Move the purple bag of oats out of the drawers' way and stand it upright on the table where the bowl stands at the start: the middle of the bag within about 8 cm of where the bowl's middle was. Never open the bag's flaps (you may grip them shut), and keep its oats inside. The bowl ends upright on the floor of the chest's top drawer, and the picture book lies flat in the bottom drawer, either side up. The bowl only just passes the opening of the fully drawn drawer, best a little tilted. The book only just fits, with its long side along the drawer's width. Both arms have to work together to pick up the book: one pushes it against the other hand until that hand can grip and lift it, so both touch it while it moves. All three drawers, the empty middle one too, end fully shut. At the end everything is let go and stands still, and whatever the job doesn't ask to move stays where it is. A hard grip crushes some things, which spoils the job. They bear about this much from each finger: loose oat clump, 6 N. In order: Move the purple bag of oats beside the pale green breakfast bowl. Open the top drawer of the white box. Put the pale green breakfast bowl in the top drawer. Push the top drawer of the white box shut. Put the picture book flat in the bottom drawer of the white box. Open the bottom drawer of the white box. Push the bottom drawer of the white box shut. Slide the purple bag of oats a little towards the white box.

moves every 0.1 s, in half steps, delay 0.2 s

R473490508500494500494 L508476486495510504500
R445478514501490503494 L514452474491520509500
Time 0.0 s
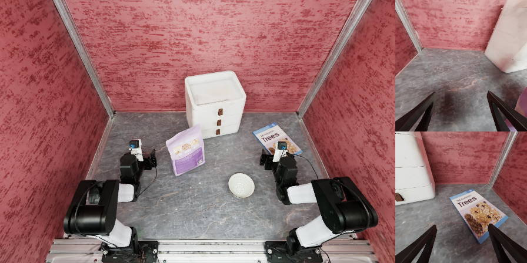C550 R590692382512528595599493490092 L439692382506531595600491496092

R432470521503488504500 L520436467492524511500
R427454527506488506493 L522430467491530513494
R432446530508490506493 L528444465483534516494
R437448525506492506500 L526456464479532514500
R434448526506492506494 L529452459477534513500
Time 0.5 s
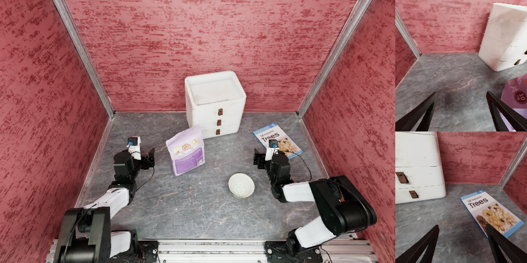C550 R580692384503530595600493499084 L441682378512532594599495489090

R432448525505492507494 L531452455476536515500
R437450525505494507500 L529454454479534514500
R432452525505492507493 L534452457479536514493
R432456525503492506493 L538456459479536514493
R435462524502492505500 L537458465482534513500
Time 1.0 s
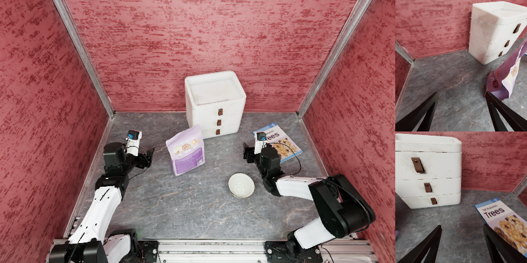C550 R563684389492528596599496510073 L445669371527543586595502470086

R432464525500492504493 L543460471484534512500
R430466526500492504494 L549466476482536513500
R432468525500492504500 L546470481483534511500
R431468524500490504493 L554472492484536512494
R428466525500490504493 L558474497484536512494
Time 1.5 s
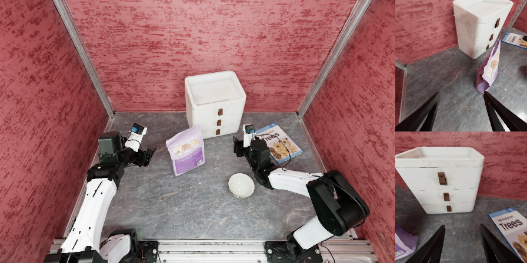C550 R548677393482526595598498519062 L451661368537553576588506453081

R431466524502490505500 L558478501485534510500
R452474518502494505500 L566480512487536511500
R477486508 L573484521486538513500
R493494505 L564486520490532510500
R494492506 L564490525490530510493
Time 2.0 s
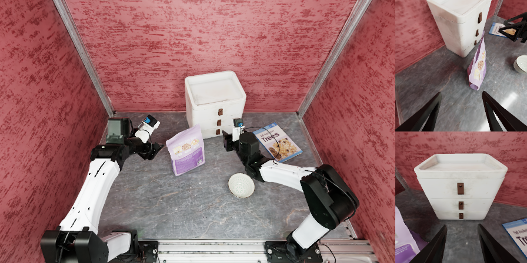C550 R536672396475525593596499526056 L461657370546563562577506436075

R494490506 L559492522490528510493
R494490506 L560490527490528510500
R494488506 L541494517494520508500
R495490504 L531496510494518508500
R496492503 L528494508494516508500
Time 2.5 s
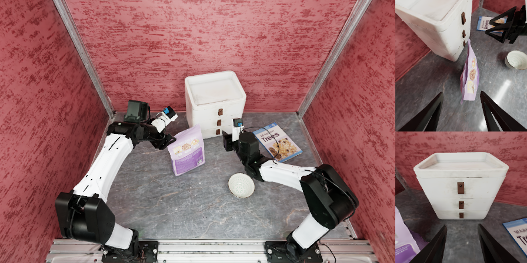C550 R536672396475526593597499526056 L474656378553570548563506422069

L531490514496516507500
L528494511497514505500
L522496505495512504500
L520496506495510504500
L519494508497510505500
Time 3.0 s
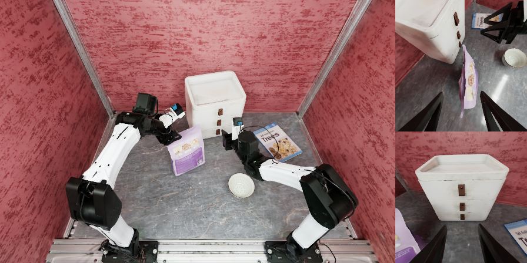C550 R535671397475525593597500526056 L479657381554574541556505417069

L520494506497510505500
L518496505495510504500
L514494503496508503500
L509496500499506502500
L506496497
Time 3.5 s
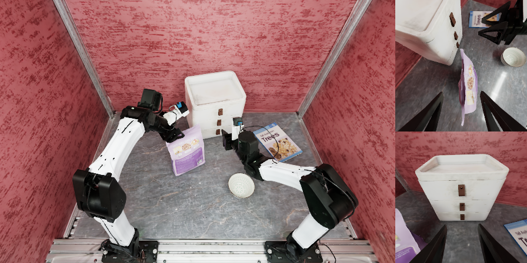C550 R535671397475525593597500526056 L482656383554576537552504415069

L506494497
L506494497
L506494497
L505494498
L503496499
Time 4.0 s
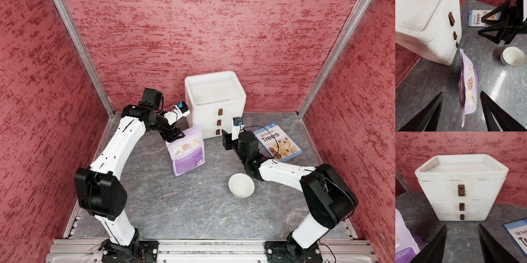C550 R536671397475525594597500526056 L483657383554576536551504414069

hold
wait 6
L500516500
L500534500
L500534500
L501536498
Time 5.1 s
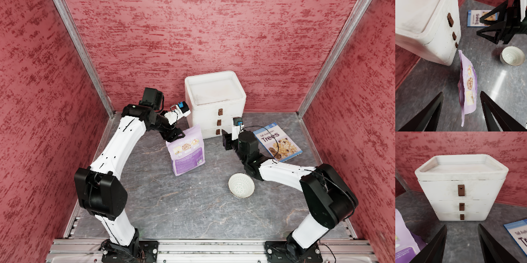C550 R536671397475525594597500526056 L483657382554577535550505414069

L501524503
L501526503
L502512501
L502504501506502497500
L502500501508502498500
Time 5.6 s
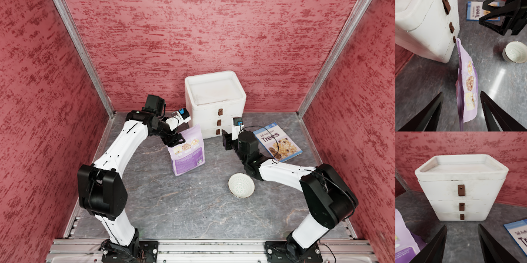C550 R536671397475525594597500526056 L483665382553578533550502413069

L501508498506502497500
L500514496
L499510497
L499504497506500497500
L500496500506500497460
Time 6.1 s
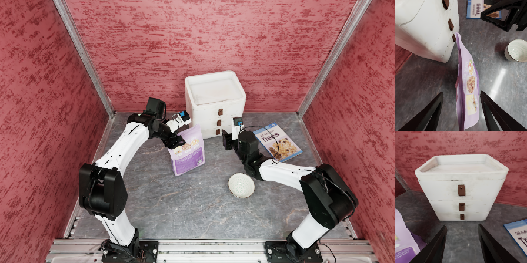C550 R536671397475525594597500526056 L483669382553578532550502413069

L499492497506500497460
L499490497506500497460
L499490497505500498470
L498490495505500498480
L500492491502500496489
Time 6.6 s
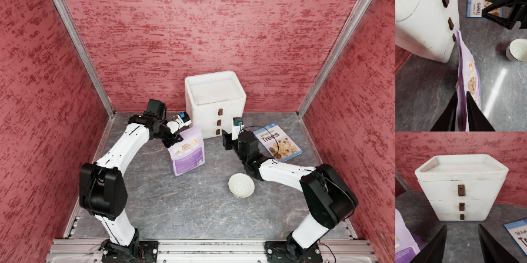C550 R536671397475525594597500526056 L483670383553578533549503413016

L499492493502500496489
L499492493501500498489
L500492496
L502492496
L501492498
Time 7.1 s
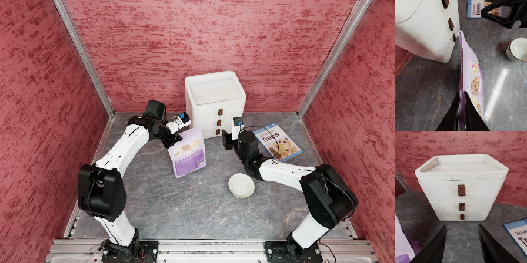C550 R536671397475525594597500526056 L483670382554577534549504413011

L501492498
L501492498
L503492499
L504492502
L503492504
L503492504
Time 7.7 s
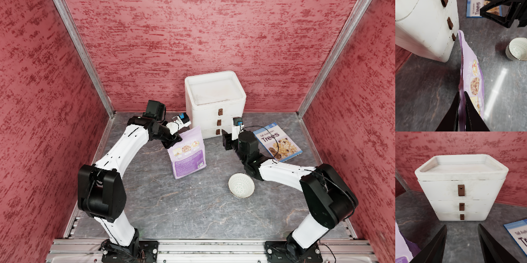C550 R536671397475525594597500526056 L483670382553578533549504413011

L503492504
L503492504
L503492504
L503492504
R491502529 L507472488504506497490
R483502557 L511452472504514497490
R476504580 L516432457504520497490
R478506575 L528440438505526496490
R488506569 L540460424505528498490
R490506561 L545486411501530498490
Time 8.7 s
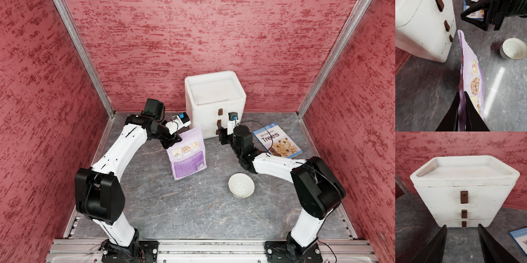C550 R531671406475524594597501525056 L483665378555577531546503411011

R493506539 L534508432497522501490
R492510536 L530520435495520502490
R494510537496496498500 L530522435496520503490
R492508545 L533518429498522504490
R496510537 L530510443499518502490
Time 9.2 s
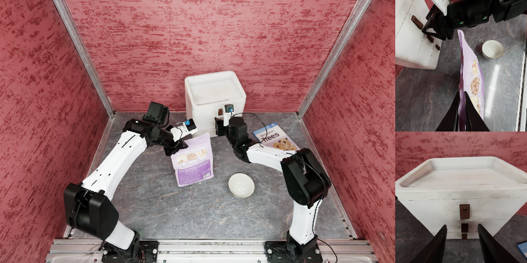C550 R528670416476524594597501525056 L491660364561576525533505406011

R501512519 L524508454499516502490
R503512506 L520512463499512502490
R503510504 L518516462498512504490
R504508505 L519516465498512504490
R504508505 L515514472499508502490
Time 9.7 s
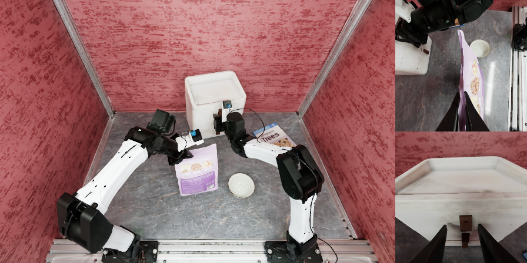C550 R527671421475524594597501525056 L496660353563575519523505403011

R504506505 L511516479499506502490
R502506501 L509516482498506504490
R500502500 L509514487
L508514489499504502490
L508514486
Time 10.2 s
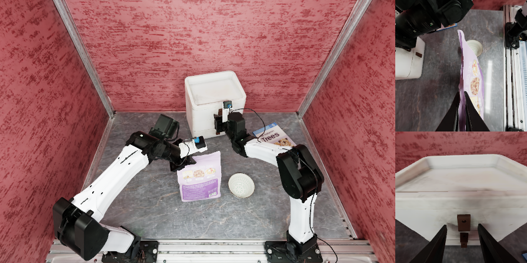C550 R528672421475525593597501526056 L499660347564575515517505402011

L506514492
L505512498
L504512505
L503514506
L503514506
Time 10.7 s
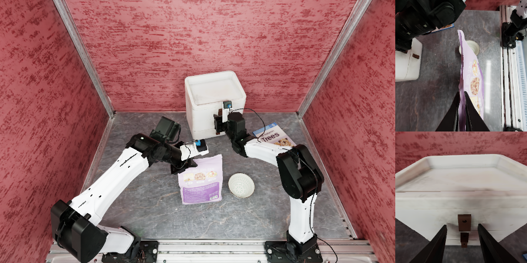C550 R528672421474525593596501526056 L499660344564575514516505401011

L503514506
L503512506
L501510507
L501508507
L499508506
L499506506
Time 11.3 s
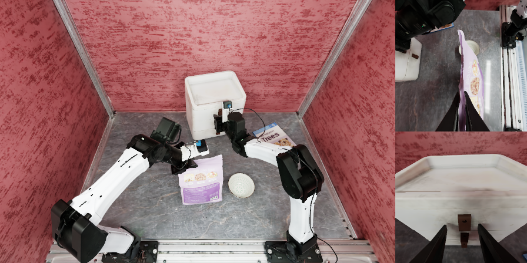C550 R528672421474525593596501526056 L500661344564575514516504401011

L500506504
L499506502
hold
hold
hold
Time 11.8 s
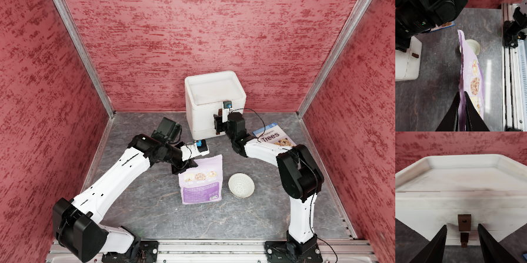C550 R528672421474525593596501526056 L500662345564576514516505401011

R504502502500500500494
R505504503501500498494
R505504503501500498488
R505504503501500498488
R504504502500500500488
R502504501500500500488
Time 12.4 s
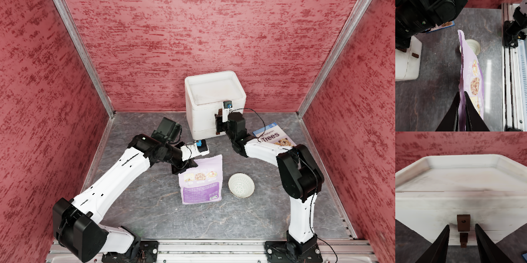C550 R528672422475525593597500526043 L500662345564576514516505401011

R502504501500500500488
R502504501500500500488
R502504501500500500488
R502504501500500500488
R500504500500500500489
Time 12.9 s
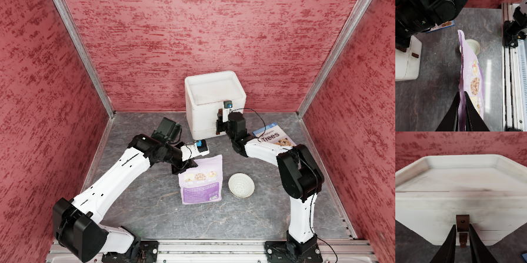C550 R528672422475525593597500526023 L500662345563576514516505401011

R500504500500500500494
R500504500500500500494
R504504484500500500494
R509504466500500500504
R517506439
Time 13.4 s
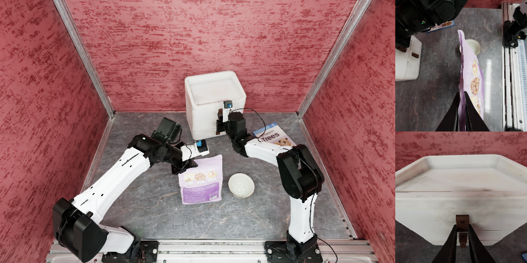C550 R528672422475525593597500526020 L500662345563576514516505401011

R523506415
R524506413495500497500
R524506413494502499500
R524506416494502499500
R524506417494504499500
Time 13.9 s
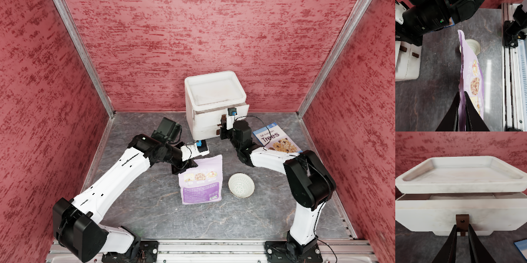C550 R532672411473522594596500527020 L500662345563576514516505401011

R518506441494504499500
R516506449494504499500
R514506453494504499500
R513506450494504499500
R513506455494504499500
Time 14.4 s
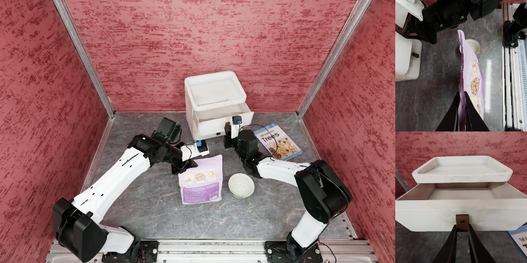C550 R535672399473523594596500527020 L500662345563576514516505401011

R511506463494504499500
R510506464494504499500
R509506466494504499500
R509506466494504499500
R509506466494504499500
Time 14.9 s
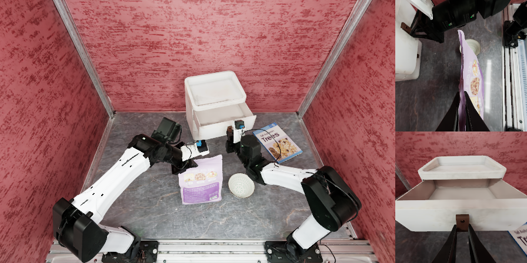C550 R537672394473523594596500527020 L500662345563576514516505401011

R509506471494504499500
R506506476494504499500
R505506482494504499500
R504506484494504499500
R504506484494504499500
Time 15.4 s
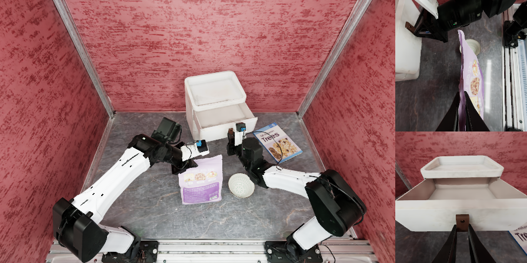C550 R538672391473523594596500527020 L500662345563576514516505401011

R504506484494504499500
R505506487494504499500
R505506491
R505506496
R503506499
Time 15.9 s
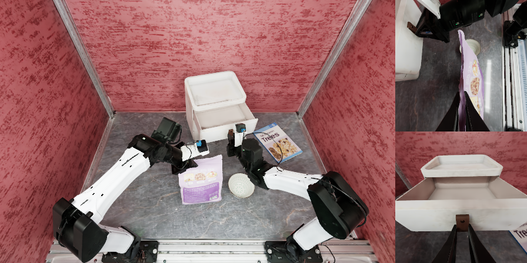C550 R538672389474524594596500526020 L500662345563576514516505401011

R504506500
R504506502
R504504502
R504504502
R502504501
R502504501
R502504501
R504504502
R502504501
R502504501
R502504501
R502504501
R502504501
R502504501
R502504501
R502504501
R502504501500500500523
R502504501500500500523
R497498501501496498515
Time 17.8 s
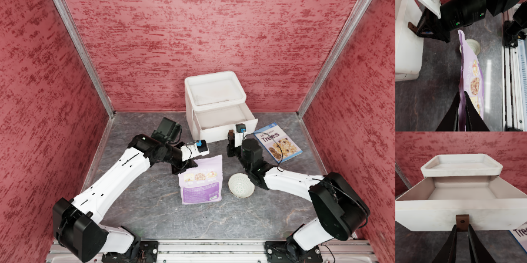C550 R538672389475525594597501526023 L500662345563576514516505401011

R487484502507492499500
R486476501511492501500
R486476504511492501500
R495482475508490502500
R508490446504490500500
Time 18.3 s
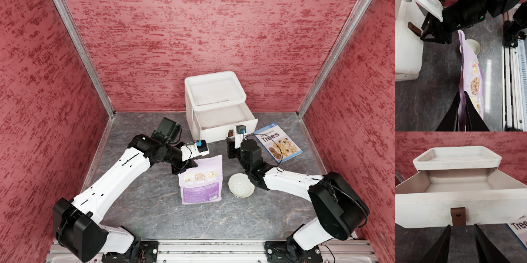C550 R539675388478529593597501523042 L500662345563576514516505401011

R510492447502492501500
R516496449496486503500
R517512450486478504500
R528546438475468500500
R532560435468464501500
